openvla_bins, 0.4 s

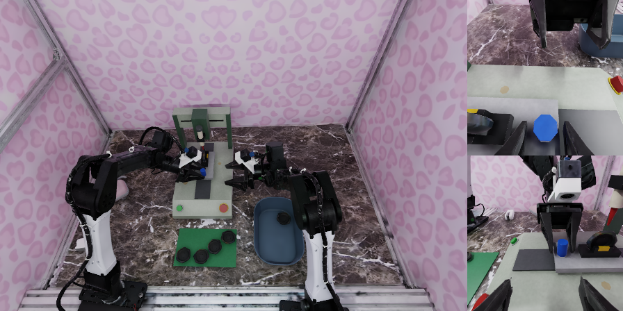R -17 68 934, -99 9 14, 2 -77 64, 67. L -122 66 985, 89 29 35, 0 77 -64, 39. Camera 898, -3 -62 -78

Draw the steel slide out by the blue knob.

128 128 128 128 128 128 183 128 128 128 128 128 128 108
